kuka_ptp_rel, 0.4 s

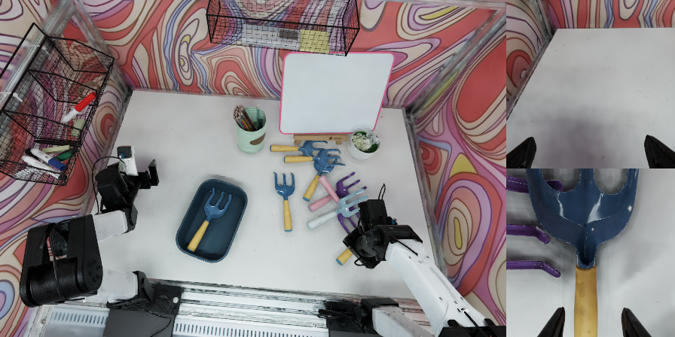R joints 6 72 34 -50 5 52, 181 -297 36, 5 -8 -100, -73 -69 2, 47. L joints 18 92 24 43 10 9, 382 402 86, 89 13 -43, 12 -99 -6, 92. Camera 35 18 857, 42 2 -90, 9 -100 2

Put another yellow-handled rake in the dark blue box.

R: PTP_REL {A1 -0.47, A2 1.73, A3 -1.99, A4 2.50, A5 -0.14, A6 -0.25}
R: GRIP(47.1)
